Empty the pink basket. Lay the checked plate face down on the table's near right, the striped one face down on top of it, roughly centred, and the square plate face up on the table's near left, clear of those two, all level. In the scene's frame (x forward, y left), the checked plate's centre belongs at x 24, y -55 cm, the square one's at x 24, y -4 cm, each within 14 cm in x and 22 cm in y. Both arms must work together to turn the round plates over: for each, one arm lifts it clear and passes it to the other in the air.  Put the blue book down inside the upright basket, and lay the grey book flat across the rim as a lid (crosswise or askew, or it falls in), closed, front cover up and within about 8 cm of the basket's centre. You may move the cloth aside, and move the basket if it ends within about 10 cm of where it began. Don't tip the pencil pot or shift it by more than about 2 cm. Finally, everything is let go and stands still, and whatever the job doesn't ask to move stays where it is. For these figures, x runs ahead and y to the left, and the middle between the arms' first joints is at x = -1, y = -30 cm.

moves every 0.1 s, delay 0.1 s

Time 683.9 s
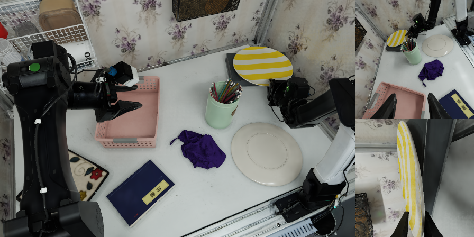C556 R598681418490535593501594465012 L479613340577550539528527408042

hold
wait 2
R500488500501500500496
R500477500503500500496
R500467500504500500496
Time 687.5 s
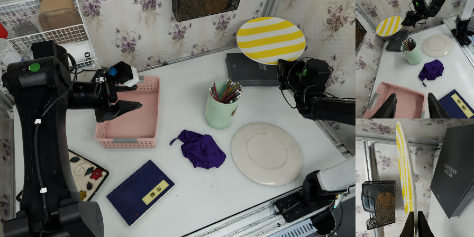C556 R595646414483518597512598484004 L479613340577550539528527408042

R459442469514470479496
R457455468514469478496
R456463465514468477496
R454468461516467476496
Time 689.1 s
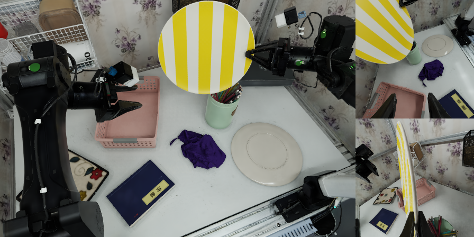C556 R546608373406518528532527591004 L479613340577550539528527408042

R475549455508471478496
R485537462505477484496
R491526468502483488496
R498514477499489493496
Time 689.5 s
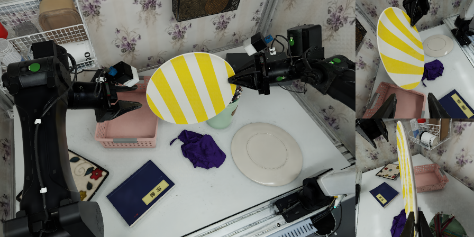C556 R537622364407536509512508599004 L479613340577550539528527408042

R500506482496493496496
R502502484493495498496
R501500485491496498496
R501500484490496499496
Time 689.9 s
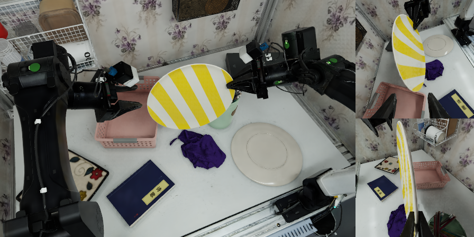C556 R537624362408539507508501600004 L479613340577550539528527408042

R501500484490496499496
R501502485490496499496
R501503486490496500496
R501502488492497500496
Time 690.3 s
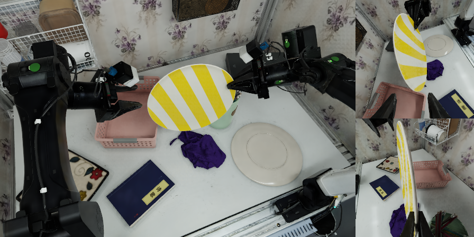C556 R537624361409540505507504600004 L479613340577550539528527408042

R500503492494498500496
R500502495496499500496
R500501498
hold
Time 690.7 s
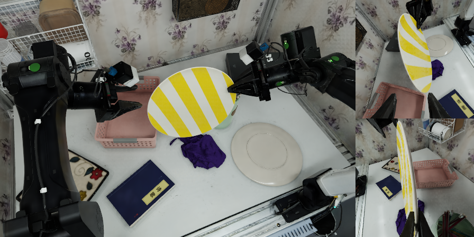C556 R537624358409540501505509599004 L479613340577550539528527408041

hold
hold
hold
L503505503489494494500
L507511507478488488500
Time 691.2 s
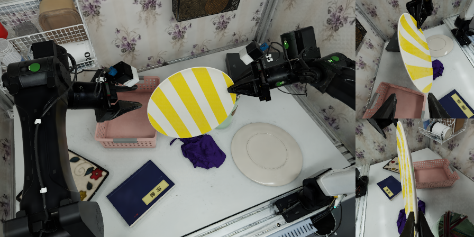C556 R537624358408540500505510599004 L479613340577550539529526408041

L510515510472485485495
L514517511471484485495
L517515513480488489500
L519513513489492493500
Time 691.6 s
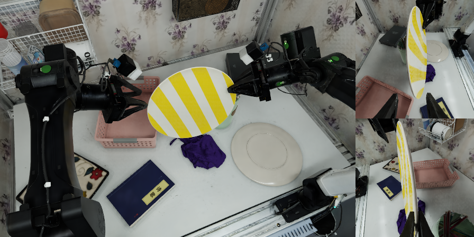C556 R537624358408540500505510599004 L483618342579550535542499409037

L521510513496495497500
L521505513501496499500
L513497509504497500500
L505492506506497501500
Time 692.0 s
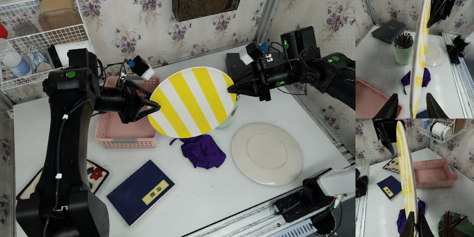C556 R537624358408540500505510599004 L490626346580550532544486411037

L500489503506497501500
L499491500505498501500
L499491499504499501500
L499492499504499501500
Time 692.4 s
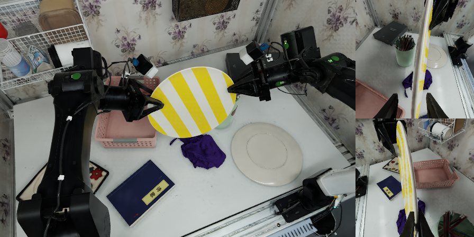C556 R537624358408540500505510599004 L491625347580550534545488412037

L499493499503499501500
L500495499
hold
hold
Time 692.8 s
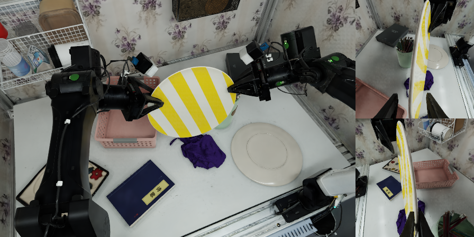C556 R537624358408540501505510599004 L491623347579549536546491412037

L500502501
L500502500
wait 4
L500501500499500500462
L500501500500500500462
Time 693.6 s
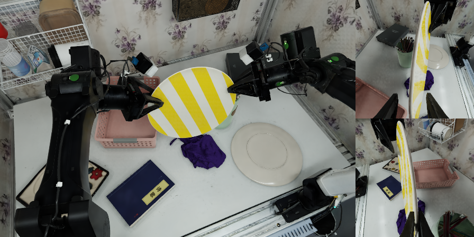C556 R537624358408540500505510599004 L491623347579549537546491412026

L500501500500500500484
hold
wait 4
R500499500500500500530
R500499500500500500530
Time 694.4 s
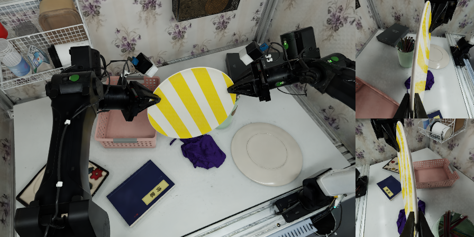C556 R537624358408540500505510599008 L491623347579550537547491412004

R501500500500500499521
R502503500 L502494501
R502504500499501498500 L502493501502502498496
R502503500498501498500 L502493501502502498496
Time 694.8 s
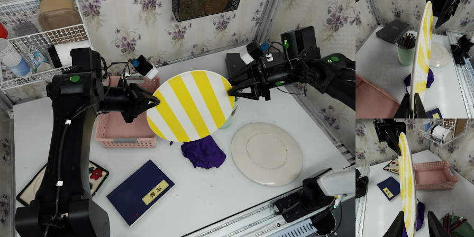C556 R536623358408538500503509600033 L490625347577552536548490413004

R514498500498501498500 L502493501502501498496
R527492500 L502493502502501498496
R533488499 L502493501502501498496
R532489494 L502494501502501498496
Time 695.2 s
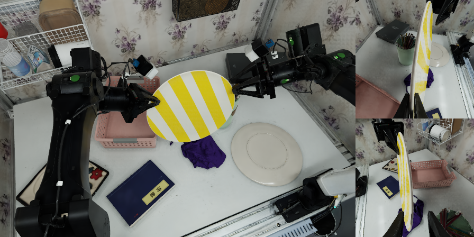C556 R541621360408540502506509599033 L490625347578552536548490413004

R522495489498497499500 L502496501
R516498489497496499500 L501498501
R508501490497497500500
R504501493497497500500
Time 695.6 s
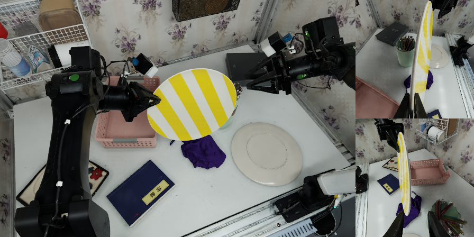C556 R549618360408540503506507600033 L491623347579550536547490412004

R501503495496498500500
R501503496497499500500
R500502498497499500500
R500502498
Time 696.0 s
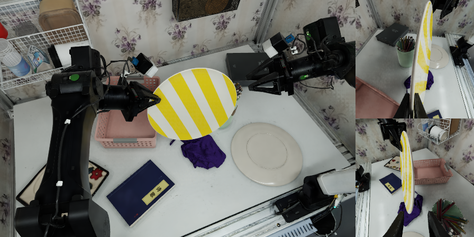C556 R549618358409541501505508600033 L491623347579550536546491412004

R500502499
hold
hold
hold
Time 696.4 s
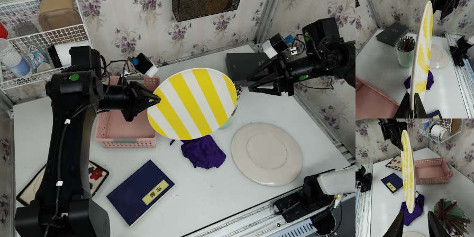C556 R549619358409541500504510599033 L491623347579550536546491412004

hold
hold
R508496520493510502500
R516493540486520503500
R522490556481529504500 L519495488512501506496
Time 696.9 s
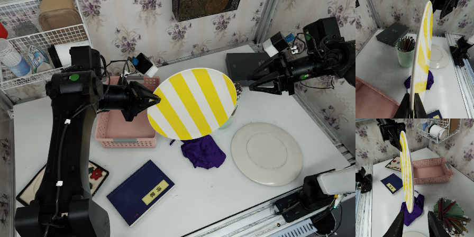C556 R551618361408540502508513599033 L491623347579550536546491412004

R522489562478532504500 L538490476524502513496
R523488564477534504500 L553485465534502519496
R524488567477535504500 L556473463541500521496
R523490562479533503500 L548474477545497521496
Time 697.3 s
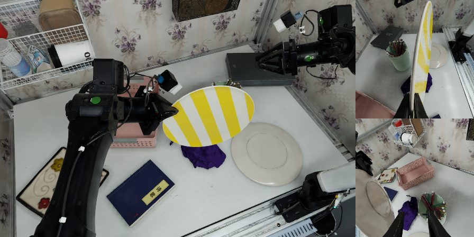C556 R558615379410539521535535587033 L506623336577551538538510408004

R522492557480531503500 L543486489545493520496
R518494544485525502500 L540502502543489520496
R514496535489521501500 L541509509543487519496
R509498522494514500500 L541514516545487517496
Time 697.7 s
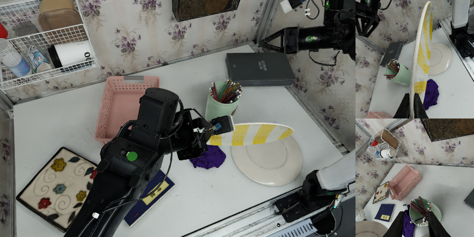C556 R563613394417542535554552566033 L527624322573549548523549416004

R506498515498510499500 L540512521548486515496
R505499511500506499500 L541514527549486512496
R504499510501505499500 L545516531549486510496
R503498509502504499500 L546517531548487507496
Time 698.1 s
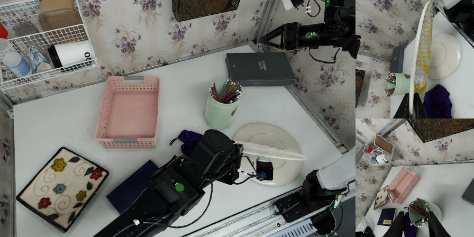C556 R565613397419544538558556559033 L546641319567546559505576435004

R503499508502504499500 L545513528547488505496
R502498507503503499500 L538503525544489501496
R502499505502502499500 L531502522540488500496
R500500503 L522503514532490498496
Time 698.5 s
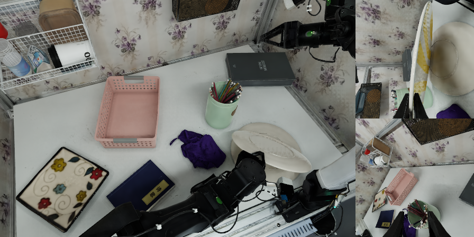C556 R565613398420544541560555558033 L564658323563532571492593465004

L513506512526490498496
L503505509519491496496
L497507507514492496496
L492510506510492496496
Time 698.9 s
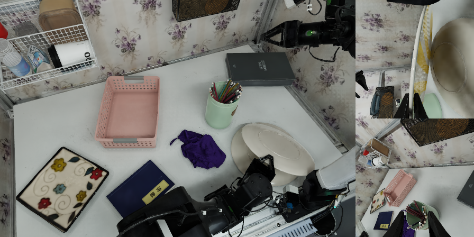C556 R566612399421544543561554558033 L572666325562519576490598484004

L488515506507491496496
L485511506506491497496
L484506505504491498496
L483503504503491500496
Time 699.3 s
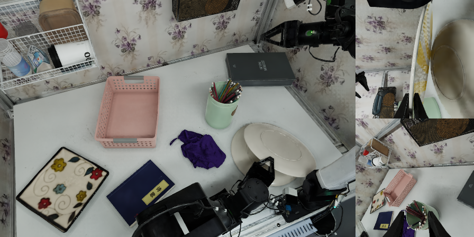C556 R566613399421544543561554558033 L574670326564513576493599489004

L484502505502490500496
L484502505502490500496
L484502505502491500496
L485501505502491500496
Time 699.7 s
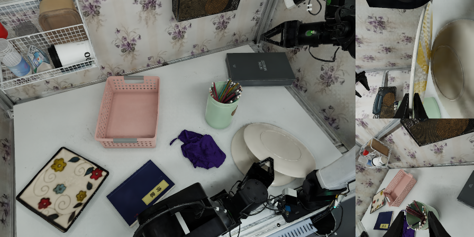C556 R566613399421544543561554558033 L574671325563512576494599489004

L487501506502492500496
L489501506501493501496
L492500506501494501496
L494500504501496500496
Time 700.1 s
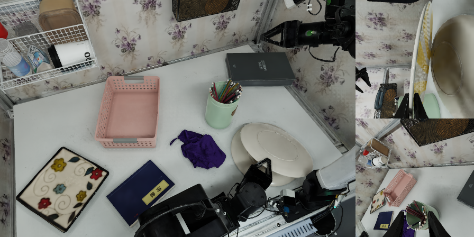C556 R566613399421544543561554558033 L572671325560511579494599491004

L497500503
hold
hold
hold
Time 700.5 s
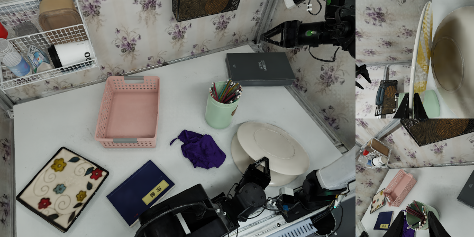C556 R566613399421544543561554558033 L570671326558511581494599491004

hold
L501499500500501500514
L501499500500501500506
hold
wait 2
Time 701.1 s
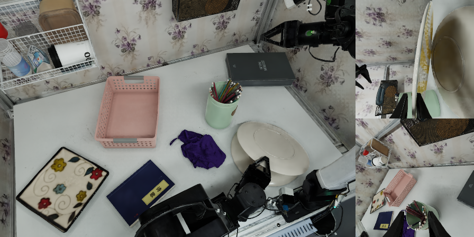C556 R566613399421544543561554558033 L570671326558511581494599491009

hold
hold
L500506500492500505515
L499513500485499509515
L499517499479499512523
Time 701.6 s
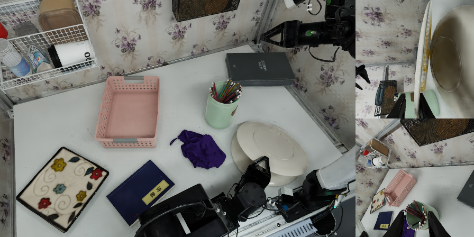C556 R566613399421544542561554558033 L570673326557515581491599488019

L501512499476499512515
L500512498475499513523
L498518496473499515516
L494524494471499516523
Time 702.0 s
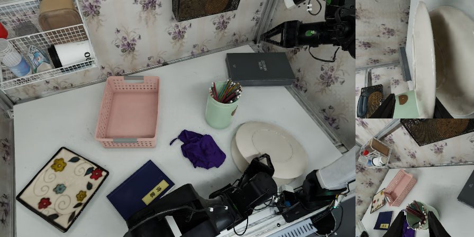C556 R566613399421544542561554558033 L571677327553537577480593469049

L493527491471499517515
L491526490471499517523
L491527489470499518516
L486526482477499515508
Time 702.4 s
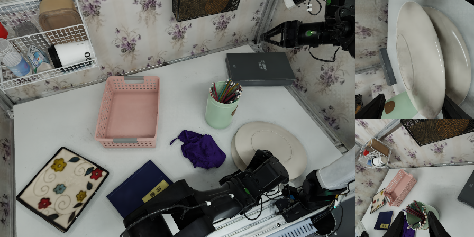C556 R566613399421544542561554558033 L571680328546560566469580449078

L479526475483499512500
L475519468488499509500
L476506468492500506500
L474478469496497503500
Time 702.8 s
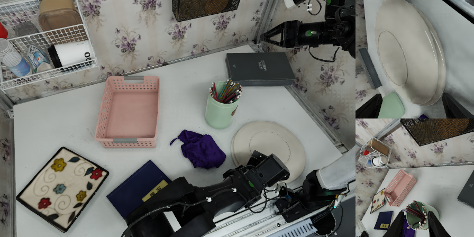C556 R566613399421544542561554558033 L567686324539573557463569437083

L471458470498494501500
L449469473501482501500
L426491475503470503500
L406516475503461506494
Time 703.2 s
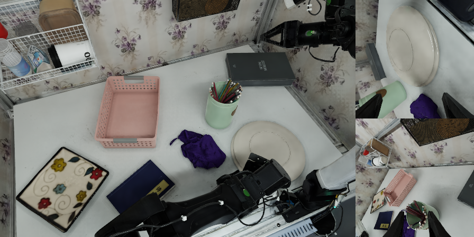C556 R566613399421544542561554558033 L559674317538569561472572436083

L400524478504457507494
L400518481507454505494
L400511483509453503500
L400508482511453502500
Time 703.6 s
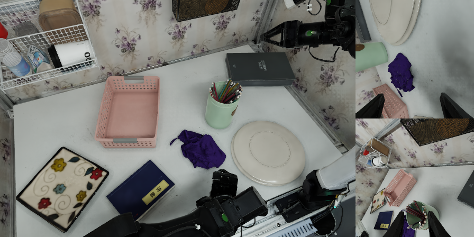C556 R566613399421544542561554558033 L533681310509569572495573432076

L397509481511453503500
L403507480511457504494
L410505481510461505494
L428500484509469505500
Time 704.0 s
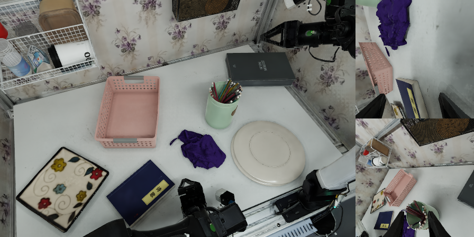C556 R566613399421544542561554558033 L508686305478563574523577441071

L441497487507476506500
L460495491505485506500
L470495492503492508500
L477494494501496509500
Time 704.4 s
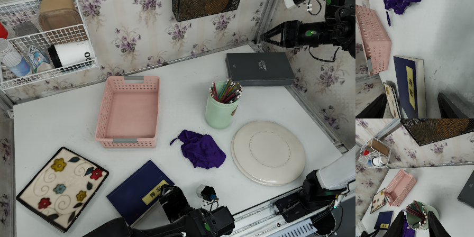C556 R566613399421544542561554558033 L496687303463560571538579453070

L480494494501498509500
L482494494500499510500
L482494495500499510500
L484495495499499509500
